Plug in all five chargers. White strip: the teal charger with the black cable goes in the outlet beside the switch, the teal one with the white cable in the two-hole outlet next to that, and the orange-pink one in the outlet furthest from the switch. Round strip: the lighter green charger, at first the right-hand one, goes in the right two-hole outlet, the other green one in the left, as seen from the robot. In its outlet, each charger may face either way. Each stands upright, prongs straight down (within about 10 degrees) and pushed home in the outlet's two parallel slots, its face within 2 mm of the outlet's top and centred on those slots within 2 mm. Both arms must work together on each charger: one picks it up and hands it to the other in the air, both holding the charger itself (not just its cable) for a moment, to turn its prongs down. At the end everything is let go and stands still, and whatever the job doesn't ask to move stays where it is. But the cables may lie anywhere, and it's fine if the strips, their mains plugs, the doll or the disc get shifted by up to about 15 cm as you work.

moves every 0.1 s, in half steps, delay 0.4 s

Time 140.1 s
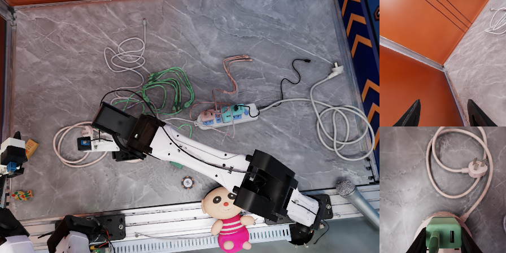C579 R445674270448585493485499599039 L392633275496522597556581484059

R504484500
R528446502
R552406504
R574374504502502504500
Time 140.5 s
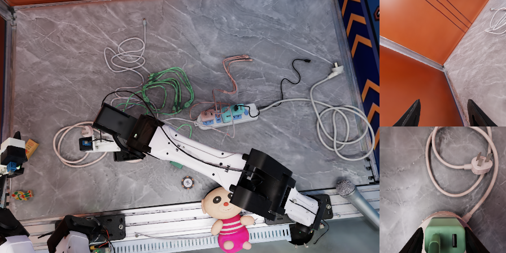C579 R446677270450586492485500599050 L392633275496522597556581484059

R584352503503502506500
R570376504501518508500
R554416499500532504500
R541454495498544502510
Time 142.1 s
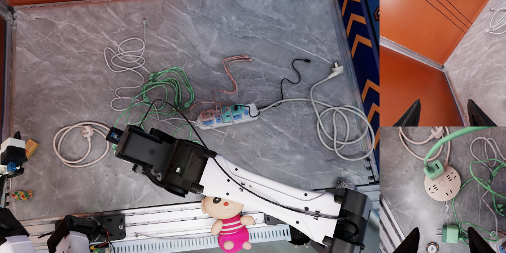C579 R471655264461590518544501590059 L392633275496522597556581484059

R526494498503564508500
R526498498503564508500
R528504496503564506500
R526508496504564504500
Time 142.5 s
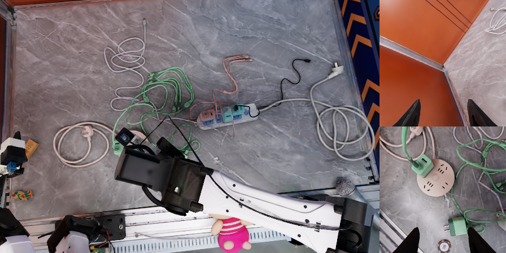C579 R474657260469590529569500573059 L392633275496522597556581484059

R528516498504566502500
R526522500504566500500
R524520500504564500500
R520514502506564503500
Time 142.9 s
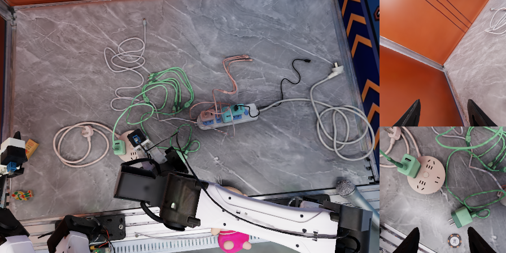C579 R478658257476590537586502551059 L392633275495522597556581484059

R518512502506564503500
R520514504506562503500
R522518504506562501500
R524518504506562501500
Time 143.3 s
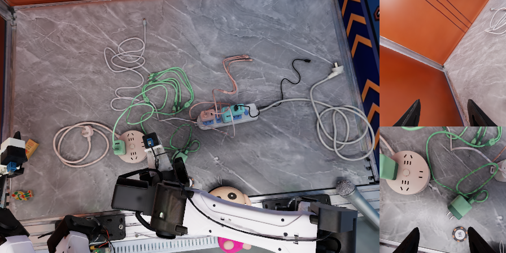C579 R481664255490591540597500524059 L392633275495522597556581484059

R520520506506562501500
R520518506506558499500
R517516508506552499500
R517512508506544499500
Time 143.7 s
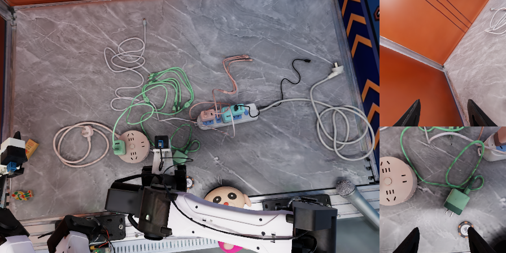C579 R483668254501591540600499499059 L392633275495522597556581484059

R515502507506530499500
R515502507504528498500
R513504509502528498500
R513510509502530496500
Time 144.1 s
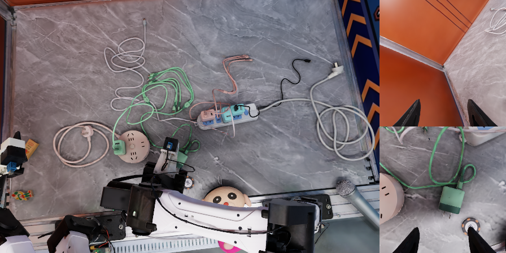C579 R484674254513591539596499471059 L392633275495522597556581484059

R513512507500530496500
R513506507500522496500
R513498507500516496500
R513494507502510496500
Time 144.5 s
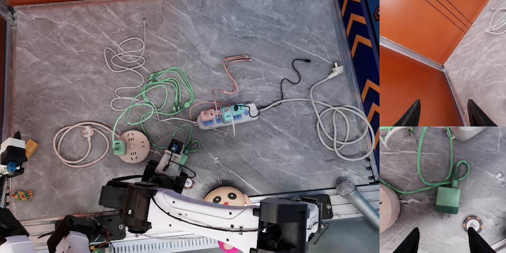C579 R484675254517591538592500461059 L392633275495522597556581484059

R511494509502506496500
R511496509500506496500
R511496509500504496500
R509496507
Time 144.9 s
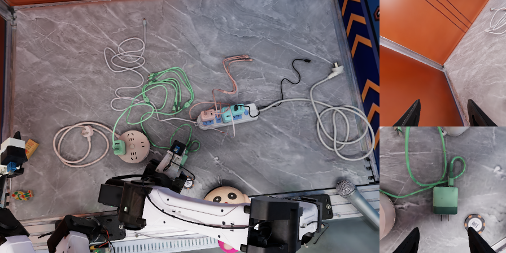C579 R485677253520591536588499453059 L392633275495522597556581484059

R506496504
R502498502
hold
hold
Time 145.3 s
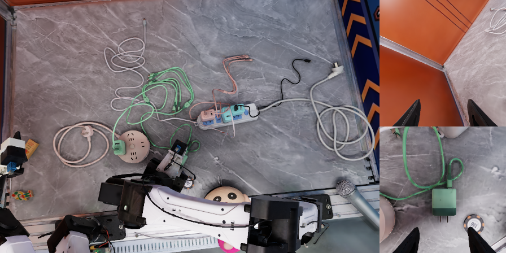C579 R486676254522591536587498451059 L392633275495522597556581484059

hold
hold
hold
R505518512
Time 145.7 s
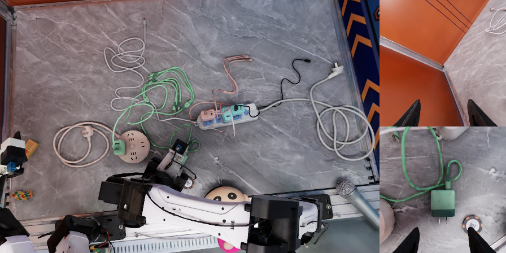C579 R486676254522591536587498451059 L392633275495522597556581484059

R510532521
R512542525502500502500
R506534519
R497526514504496504500
R495522512503494506500
R499524512504496504500
R501524514504496502500
R497518514504496504500
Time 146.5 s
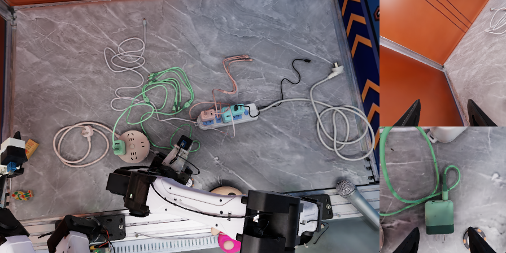C579 R489681257524591535586497449059 L392633275495522597556581484059

R499518512504496504500
R503520512
R501518512
R499510510
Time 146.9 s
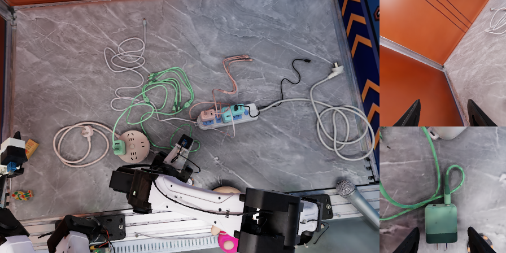C579 R489684259523591535586498449059 L392633275495522597556581484059

R497506506
R500506504
R502504504
R502504504
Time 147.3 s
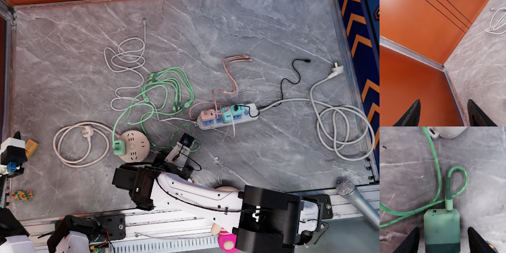C579 R489687260522591535586499448059 L392633275495522597556581484059

R502504502
hold
hold
hold
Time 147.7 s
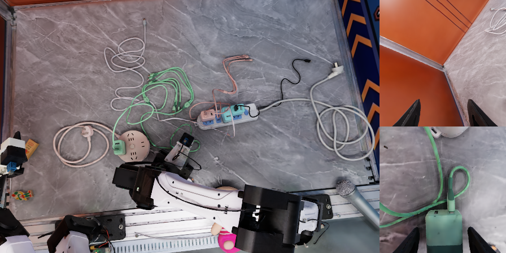C579 R489687260522591535586499449059 L392633275495522597556581484059

R498496500
R498496500
hold
hold
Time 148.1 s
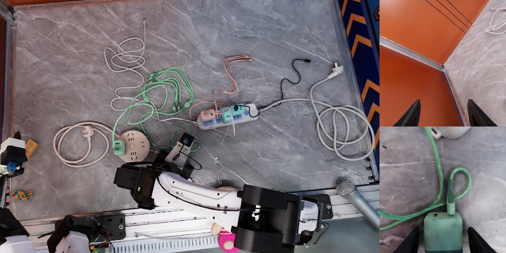C579 R490688260522591536587500450059 L392633275495522597556581484059

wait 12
R500498500500500500460
R500498500500500500460
R500498500500500500460
R500498500500500500462
R500498500500500500462
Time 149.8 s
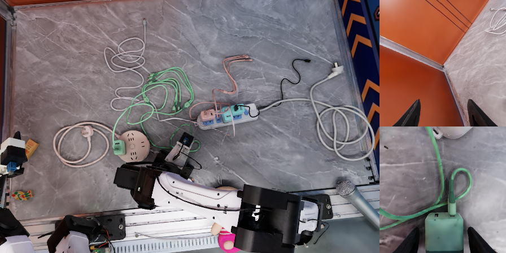C579 R489688261521591537587500450050 L392633275495522597556581484059

R500498500500500500462
R498468498
R494438496500498500490
R492412495
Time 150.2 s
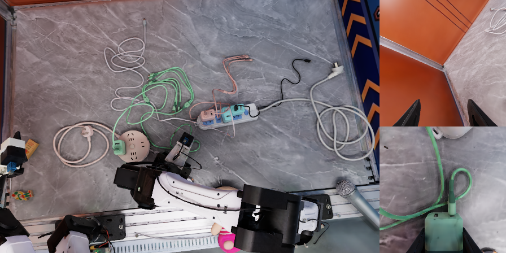C579 R489688261521591537587500450039 L392633275495522597556581484059

R494428497
R504454496508484501490
R510480497516472497490
R506488499524460500490
R490486503530456507490
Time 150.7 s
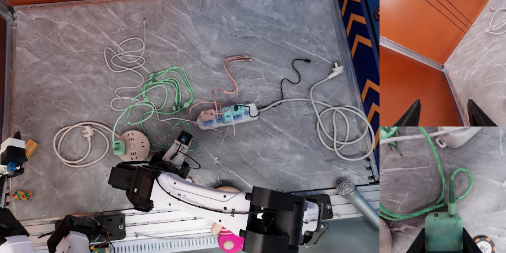C579 R487677261518591537587503450039 L392633275495522597556581484059

R479482510531454511490
R475480514533452513490
R471480516533452513490
R469478515535452513490
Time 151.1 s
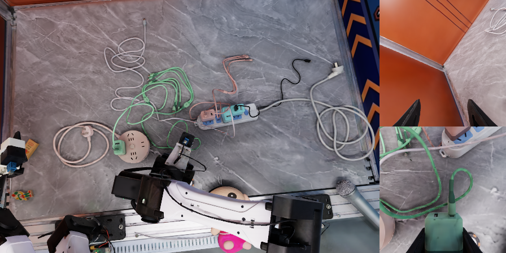C579 R491675259515588544592503462039 L392633275495522597556581484059

R465476513535452515490
R465474513535452515490
R463472513535452517490
R459470513535450517490
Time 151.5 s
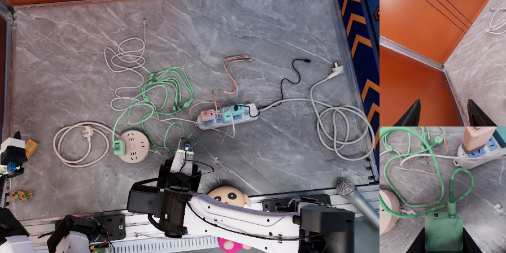C579 R491672260501582557598510485039 L392633275495522597556581484059

R457468510535450519490 L529494494489498489500
R455464508536450519490 L555488489478494478500
R453460506536450521490 L576480482469492467500
R451458506536450521490 L580484477461488461500
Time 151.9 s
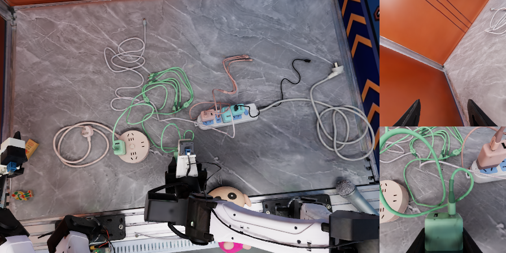C579 R492670261484574566599513510039 L392633275495522597556581484059

R451454506534450523490 L575506470454482454500
R451452506532450525490 L573524468446480449500
R451450504530448525490 L571526464446478451500
R449448504530448527490 L568518462448474455500
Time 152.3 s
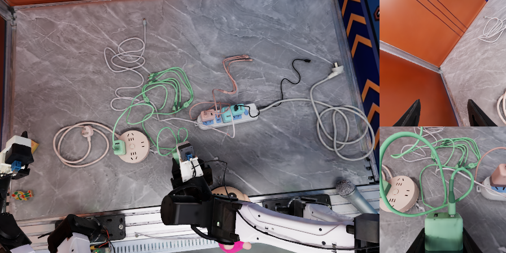C579 R492669261465563569593513535039 L401627274498527596560578480059

R450446500532446527490 L566516461447472457500
R450444496532444527490 L561516463447472459500
R452440494532442529490 L557516465447470461500
R453434492532440529490 L555514467449468462500
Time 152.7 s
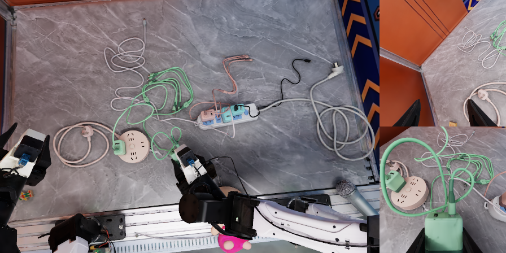C579 R490667262446552566580508559039 L419624271506547588575556465059

R455430490533440531490 L559510467451468464500
R455430486535438531490 L561508469453470464500
R457430484535438531490 L563506469455470466500
R459434482536438529490 L565506471455472466500
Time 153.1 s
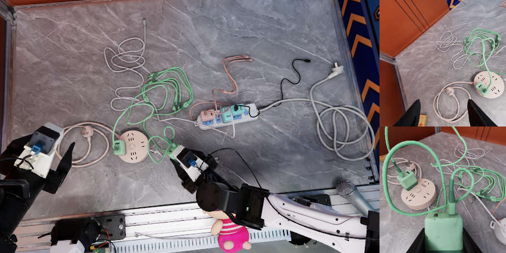C579 R489665264430543557565503576039 L433624268514565575585531457059

R464442481536438527490 L569508472455474466485
R468448477536436525490 L570508474457476464485
R472450476536436523490 L576512474457478464491
R474450474538434523490 L580514475457480462500
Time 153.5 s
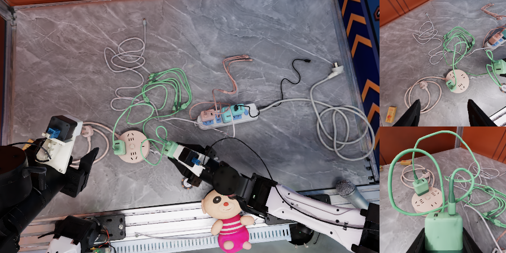C579 R486661266418533546548497588039 L444624265521576561591508458059

R474452472530448523490 L556506481470486473500
R474448474530450525490 L552510484472488474500
R476446478528454524490 L549512488476490476500
R477450482528456522490 L555514491476492476500
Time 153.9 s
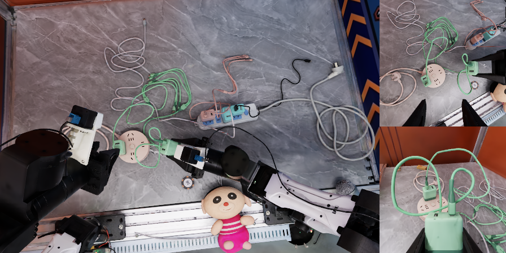C579 R485659267408525529527488596039 L456627262530584546593485467045

R483456487524466520490 L543514494481494482500
R485464483519474518490 L532520497483496485500
R487470483515480515490 L526526498485496487500
R489474489511486513490 L524528498485498489500
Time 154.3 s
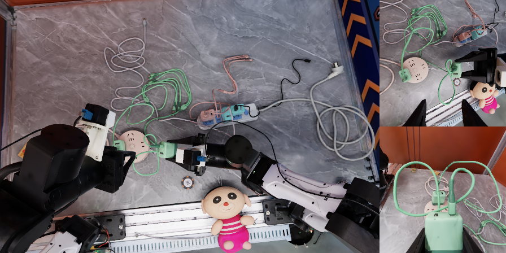C579 R483656266402518511508480598039 L465629260539585535592467477045

R491474493511488513490 L522526500487498491500
R490474495509490513490 L520522502489498491500
R492476497509492513490 L518520500489500491500
R494478497507496511490 L518520500489500491500
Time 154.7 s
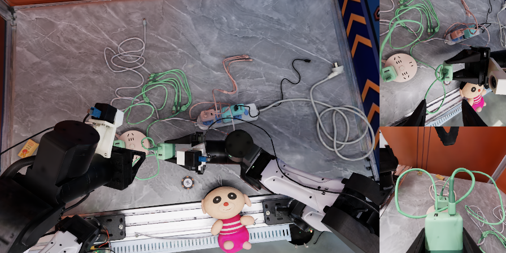C579 R482654265401516505501476597039 L469631260544584531590460481045

R498482500505498508490 L516520501491498493500
R498488500504500504490 L510518501492498495500
R500494500 L506514501494500497500
L504510500
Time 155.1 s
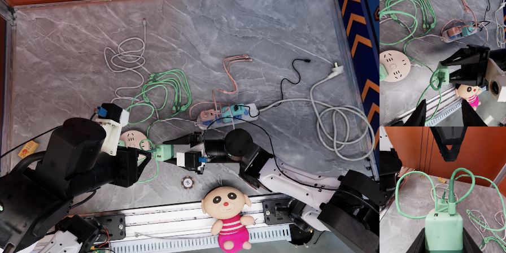C579 R481653264401512501498474597039 L472633260548583527587454484045

L502510500
L502510500
L502510500
L500510500
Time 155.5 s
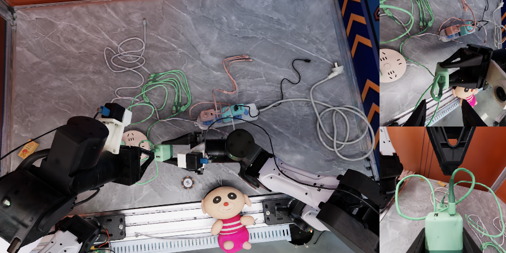C579 R481651264400510501498472596039 L473634260550583526586452485045

L500506498
hold
hold
hold
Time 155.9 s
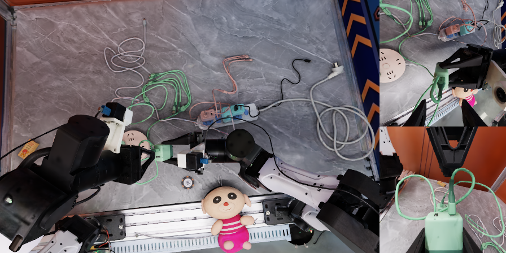C579 R481651264400510501498472596039 L473635260550583524586452486045

hold
hold
hold
hold
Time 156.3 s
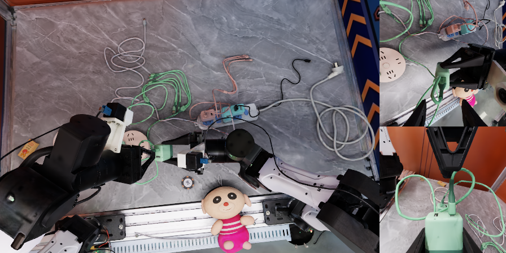C579 R481651264401510501498472596039 L473636260550583524587452486045

L506518501500500498500
L512534503
L519542508
L525530514
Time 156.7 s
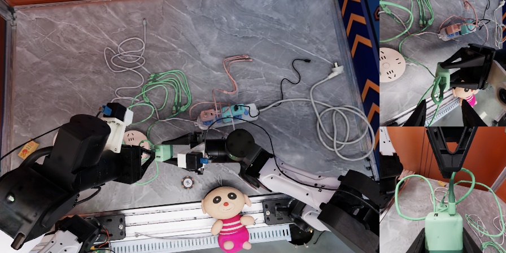C579 R481651264401510501498472596039 L473636260550583524587452486045

L527518516506498495500
L523516518504498496500
L517516515
L515514515
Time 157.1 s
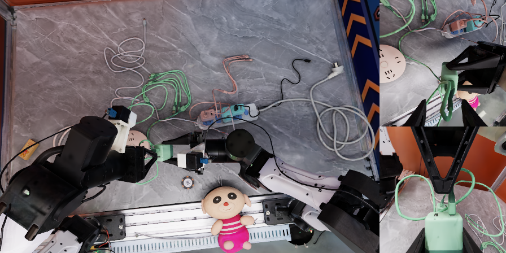C579 R481651264401510501498472596039 L474642260550584522587452487045

L513514511
L513514511
L513514511
L511512511
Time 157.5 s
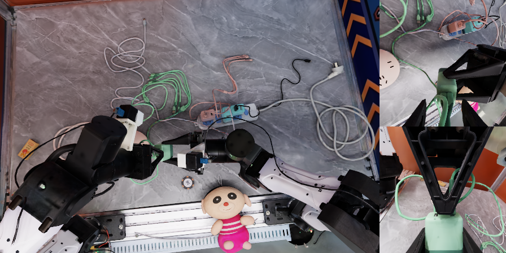C579 R481651264401510501498472596039 L477645261551583523586450487045

L507508509
L503504506
L502502504
hold
